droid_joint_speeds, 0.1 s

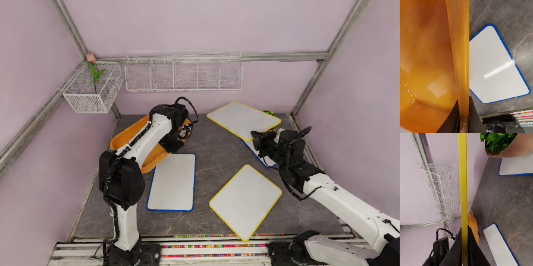R joints 19 71 45 9 -2 86, 388 -170 255, 89 34 -29, -26 -15 -95, 6. L joints -23 115 108 -80 -12 19, 378 189 160, 11 18 -98, -66 -72 -21, 10. Camera -45 56 793, 63 -1 -77, -1 -100 0

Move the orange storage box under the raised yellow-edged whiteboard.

[0.00, 0.00, 0.00, 0.00, 0.00, 0.00, 1.00, -0.01, 0.28, 0.27, 0.14, 0.09, 0.74, 1.00]
